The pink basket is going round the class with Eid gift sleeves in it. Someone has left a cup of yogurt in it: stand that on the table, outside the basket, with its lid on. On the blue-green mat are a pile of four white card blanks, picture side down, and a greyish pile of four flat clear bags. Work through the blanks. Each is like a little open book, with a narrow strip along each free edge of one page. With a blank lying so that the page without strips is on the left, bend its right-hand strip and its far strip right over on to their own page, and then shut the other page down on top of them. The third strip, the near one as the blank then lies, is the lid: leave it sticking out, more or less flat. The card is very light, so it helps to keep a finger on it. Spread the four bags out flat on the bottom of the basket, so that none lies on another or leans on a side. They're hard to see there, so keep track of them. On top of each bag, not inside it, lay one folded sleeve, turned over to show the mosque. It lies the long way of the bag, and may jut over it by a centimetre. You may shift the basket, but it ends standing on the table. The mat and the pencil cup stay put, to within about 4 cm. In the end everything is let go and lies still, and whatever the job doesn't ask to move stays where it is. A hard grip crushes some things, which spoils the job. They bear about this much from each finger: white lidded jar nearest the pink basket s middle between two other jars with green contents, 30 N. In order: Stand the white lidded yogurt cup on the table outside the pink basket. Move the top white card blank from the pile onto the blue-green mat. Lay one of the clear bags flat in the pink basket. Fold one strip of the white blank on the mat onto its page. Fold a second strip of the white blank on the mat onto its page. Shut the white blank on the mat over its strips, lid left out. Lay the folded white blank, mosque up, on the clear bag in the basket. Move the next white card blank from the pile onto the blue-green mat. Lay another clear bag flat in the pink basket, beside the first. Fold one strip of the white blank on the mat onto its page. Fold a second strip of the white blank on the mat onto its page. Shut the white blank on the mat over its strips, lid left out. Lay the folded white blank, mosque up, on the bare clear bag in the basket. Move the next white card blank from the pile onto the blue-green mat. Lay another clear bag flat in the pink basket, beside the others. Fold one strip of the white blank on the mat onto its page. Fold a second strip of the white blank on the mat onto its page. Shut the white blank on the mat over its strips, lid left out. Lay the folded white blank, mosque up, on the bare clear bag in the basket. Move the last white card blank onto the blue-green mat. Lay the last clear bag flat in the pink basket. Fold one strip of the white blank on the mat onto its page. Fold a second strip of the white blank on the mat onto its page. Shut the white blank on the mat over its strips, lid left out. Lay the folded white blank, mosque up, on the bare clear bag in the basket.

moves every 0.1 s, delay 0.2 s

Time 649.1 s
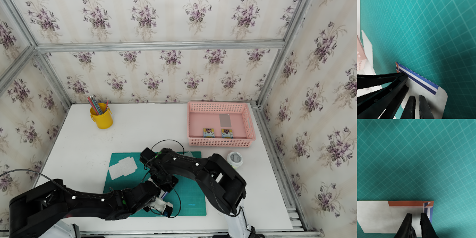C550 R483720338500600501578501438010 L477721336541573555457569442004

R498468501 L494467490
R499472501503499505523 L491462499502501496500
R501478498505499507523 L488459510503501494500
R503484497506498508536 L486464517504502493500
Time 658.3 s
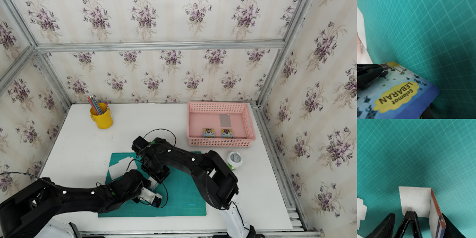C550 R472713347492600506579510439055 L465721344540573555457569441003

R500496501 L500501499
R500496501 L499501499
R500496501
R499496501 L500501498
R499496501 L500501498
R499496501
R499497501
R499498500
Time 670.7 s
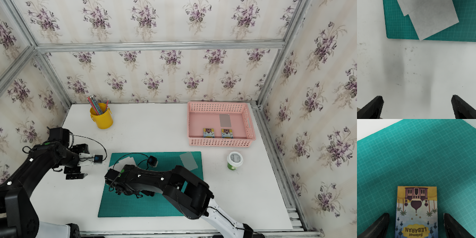C550 R466721347527583549587500452070 L396703358511594532503532405086

hold
R501500500500500499495
R501500500500500499495
R501500500500500499494
R501500500500500499494
R501500500500500499494
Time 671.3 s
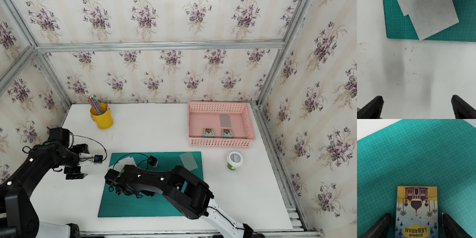C550 R466721347527583549587500452066 L396703358511594532503532405086

R501500500500500499494
R501500500500500499494
R501500499500500499494
R501500500500500499494
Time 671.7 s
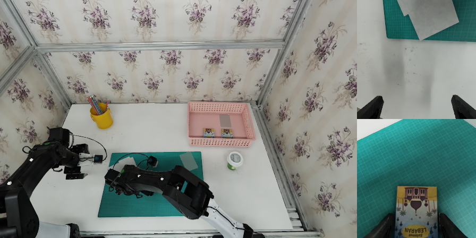C550 R466721347527583549587500452057 L396703358511594532503532405086

R501500499500500499494
R501500499500500499495
R501500499500500500507
hold
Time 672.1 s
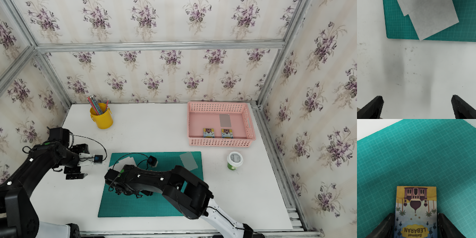C550 R466721347528583549588500452055 L396703358511594532503532405086

hold
R511492507
R520483515500498500500
R529475522500496500500
R525476520
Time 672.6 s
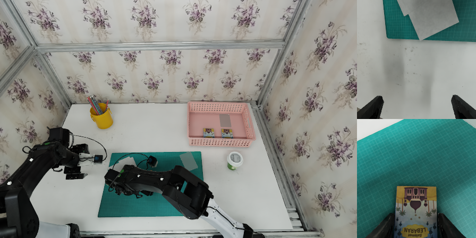C550 R466721347528582549588499452056 L396703358511594532503532405086

R520469524501497503500
R515464525503495506500
R520460526503494506500
R514466521503495506500
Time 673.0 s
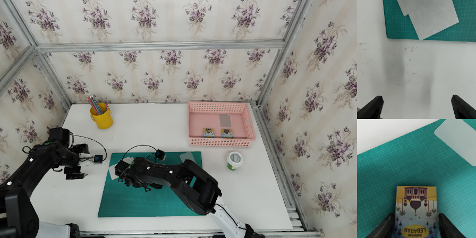C550 R476717352531582548588494454056 L396703358511594532503532405086

R515465524503496506500
R516467524503495505500
R522465525502494504500
R515468521502495505500
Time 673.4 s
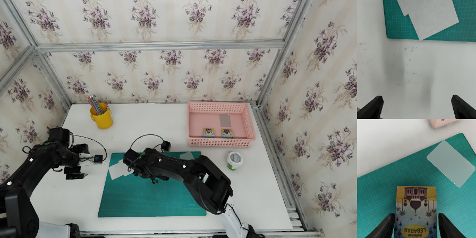C550 R482710358528583549590495457056 L396703358511594532503532405086

R515466522503495506500 L507501499497496500500
R516467522502494506500 L514502498494492500500
R521464524502493506500 L518502497492488501500
R515468520503495506500 L511501498493489502500
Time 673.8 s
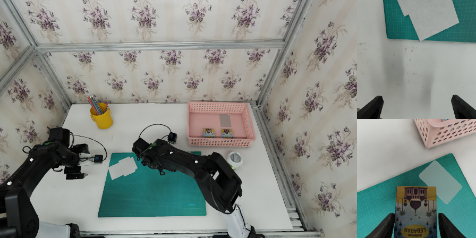C550 R490703364528583549591494459056 L398703358511594531504531405086

R517469521503495506500 L508499500493486503500
R519472523503494506500 L509497501493485503500
R522471526503493506500 L513497501493484503500
R528473531504493507500 L515498500492483503500
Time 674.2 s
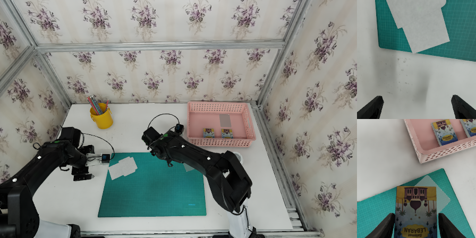C550 R497697370526583549592493462056 L404705356510597524512523403086

R528477533504492507500 L514499499491482503500
R527483533504491506500 L514499499491482504500
R526485534505490506500 L514499499491482504500
R525485534506490506500 L514498498491482504500
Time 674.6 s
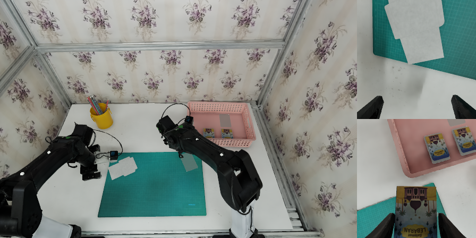C550 R508694378524584548594493465056 L411706355507598516523514404086

R525483535507490507500 L515498498491482504500
R513480528507491507500 L508497499494486504500
R513479529508491507500 L508499499494486504500
R517480531508491506500 L508500499493486504500
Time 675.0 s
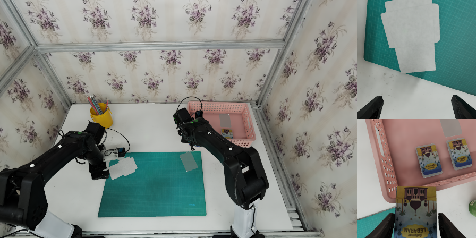C550 R520696386522586547595492470056 L417707354504600507535505406086

R522480536508491507500 L512502500492486504500
R517480532509493506500 L508501501495489504500
R516480534509492506500 L503506503497492503500
R515481537509491506500 L501510506499494503500
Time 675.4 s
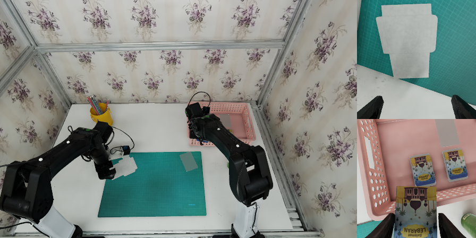C550 R529695392518586547596494474056 L421708354503600500545499411086

R520482543509490506500 L501516510500496503500
R516484536508493505500 L501513510501498503500
R517486535508492504500 L500508508502499502500
R517485536508491504500 L499503505502499502500
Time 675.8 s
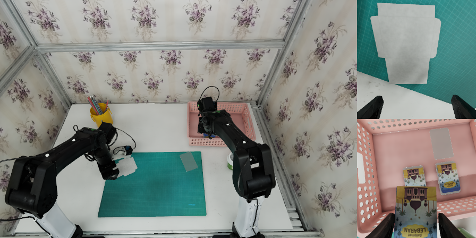C550 R537694399514586548598496479056 L422711354502600497549496413086

R522484542508491504500 L498502503501499503500
R518484536509493504500 L498501502500499503500
R520485534508493504500 L497501501
R520486534508491504500 L497501501
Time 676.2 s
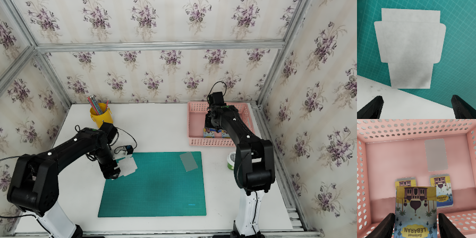C550 R545695406511587549598497483056 L423712355502600498549497413086

R522484539508491504500 L497501501
R519486532507493503500
R518486527507493503500
R513486523506493502500
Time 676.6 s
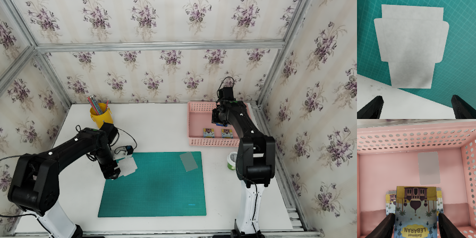C550 R553695414508586550599498487056 L422713355500600498550498413086

R510486524507493503500
R509486523507494503500
R509487519507495503500
R509487518507496502500 L501499501
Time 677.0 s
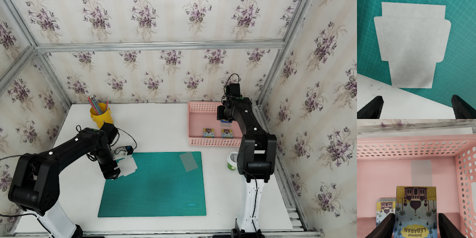C550 R558695419507586550600498490056 L422713355499600498550499413086

R507486517507496502500
R506486518507496502500
R507486518507496503500
R507486517507496503500
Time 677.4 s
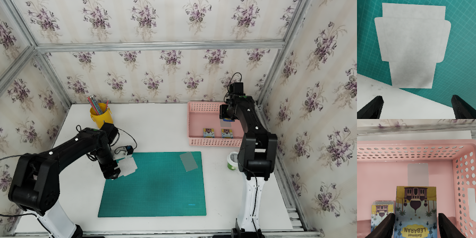C550 R561695421506586550600498492056 L422713356500600498550499413086

R505487515507497503500
R502487513507497502500
R500486512507498502500
R500486512507498502500
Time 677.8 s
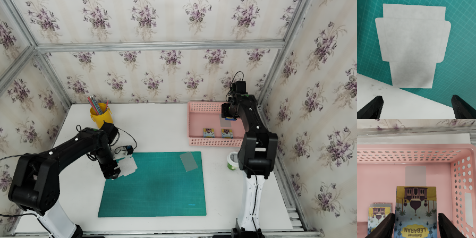C550 R563695423505587550600498494056 L422713356500600498550499413086

R500485513507498502500
R500486513507498502500
R500487512507498502500
R501491508506499502500
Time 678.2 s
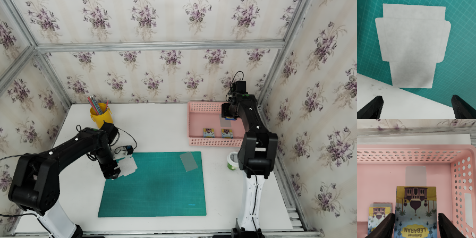C550 R563694423504586550600499494056 L422713356500600498550499413087

R501494506504499501500
R501496503
R499498500
hold
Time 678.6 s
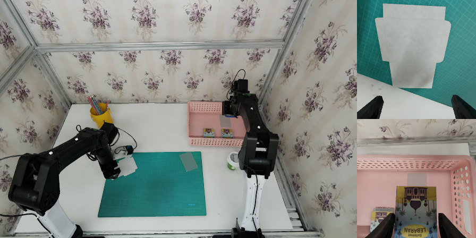C550 R563692426502584555600501496056 L422713356500600498550499413087

hold
R500500498
R500500498
R500500498
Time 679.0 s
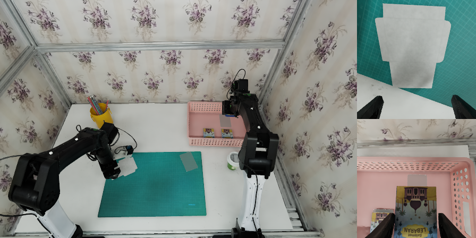C550 R563692426501583555600501496056 L422713356500600498550499413087

R500499498
R500499498
R500499498
R500498499
R500496500
R500495500
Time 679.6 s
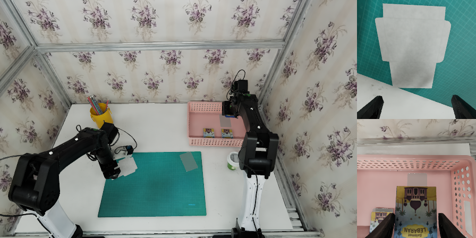C550 R563693426501584555600501496056 L422713356500600498550499413087

R501496500
R501496500
R501496500
R500509507 L501503501
R501523513 L502507502501501500500
R501535519 L502510503
R501549522 L503513505
R501559521 L502515504501502500500
R501555517 L501516503
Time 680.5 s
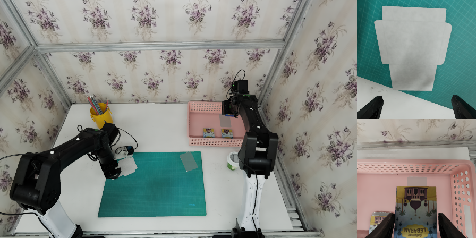C550 R563694428502582557600501496056 L423714356500600498549499413087

R501546513 L501515502
R501537510 L500514501
R501535507 L500513500500502500500
R501534503 L500510498
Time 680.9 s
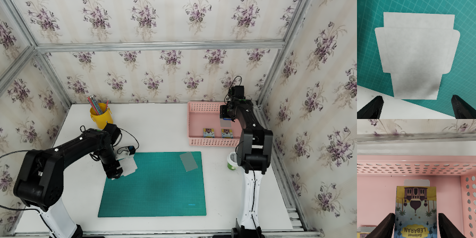C550 R563705432502583556600501496056 L424717358500600499549499413087

R500537502497501500500 L499509498
R500537501496501500500 L499508497
R500537501496501500500 L499509497
R501538500496501501500 L499509497
